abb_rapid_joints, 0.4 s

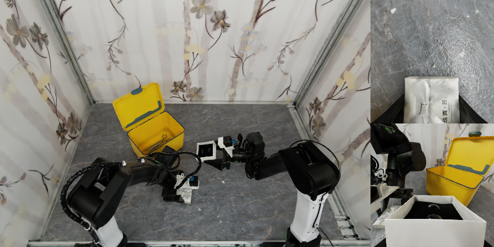R joints 19 112 42 59 -64 -14, 334 -26 127, 12 99 -10, 99 -11 6, 68. L joints -31 97 45 -23 30 62, 220 75 19, -7 -53 -84, -99 14 -1, 72. Camera -137 79 879, 64 -1 -77, -1 -100 1
T_ROB_R: MoveAbsJ [19.1,112.1,42.5,58.8,-63.6,-13.5], vmax, fine, tool0;
T_ROB_R: g_MoveTo 68.2;
T_ROB_L: MoveAbsJ [-30.6,96.6,45.0,-22.9,29.8,61.6], vmax, fine, tool0;
T_ROB_L: g_MoveTo 72.5;

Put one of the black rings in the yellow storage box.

T_ROB_R: MoveAbsJ [19.4,112.8,42.0,61.7,-62.8,-14.0], vmax, fine, tool0;
T_ROB_R: g_MoveTo 64.7;
T_ROB_L: MoveAbsJ [-30.5,92.7,44.0,-23.0,30.0,61.2], vmax, fine, tool0;
T_ROB_L: g_MoveTo 90.1;
